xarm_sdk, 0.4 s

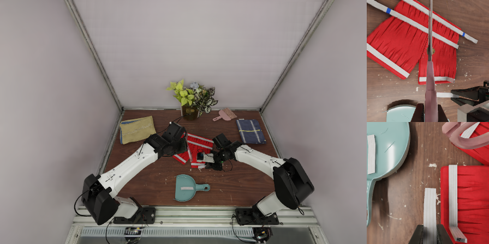R 239 -71 77, -3 50 -87, 100 -3 -5, 12. L 285 69 210, 42 -36 -84, 2 -92 40, 9. Camera -98 64 895, 63 0 -78, 0 -100 0
right.set_servo_cartesian([239.1, -70.5, 77.2, -176.8, -29.7, 86.8])
right.set_gripper_position(108)
left.set_servo_cartesian([284.5, 69.5, 209.7, 154.5, -21.9, 11.4])
left.set_gripper_position(81)

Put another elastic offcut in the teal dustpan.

right.set_servo_cartesian([212.1, -30.3, 82.0, -178.6, -32.3, 87.2])
right.set_gripper_position(63)
left.set_servo_cartesian([272.5, 112.8, 235.3, 154.2, -17.9, 8.7])
left.set_gripper_position(0)
